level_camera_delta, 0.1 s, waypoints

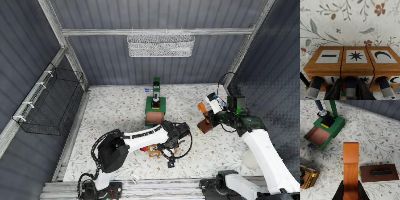R 292 637 425, -32 70 64, 90 1 44, 20. L 77 796 316, -2 99 17, -99 0 -14, 28. Camera 880, -1 77 63, 100 1 0

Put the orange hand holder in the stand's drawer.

R500500500499500500480 L497460501500500500499
